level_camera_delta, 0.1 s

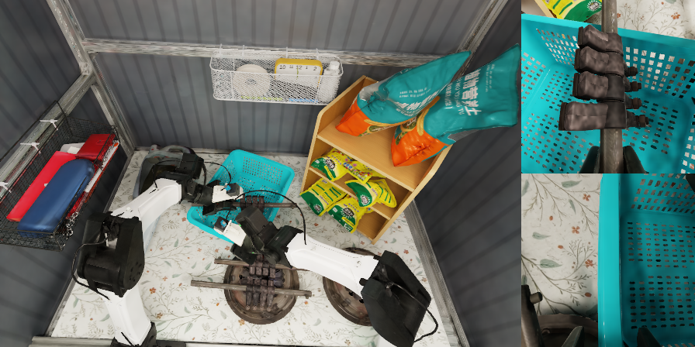R -55 765 341, -50 79 36, 42 -14 90, 39. L -76 741 460, 74 66 13, -2 21 -98, 16. Camera 871, 2 78 62, 100 -2 0

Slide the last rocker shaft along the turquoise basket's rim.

R503506499499500499501 L500500500500500500484
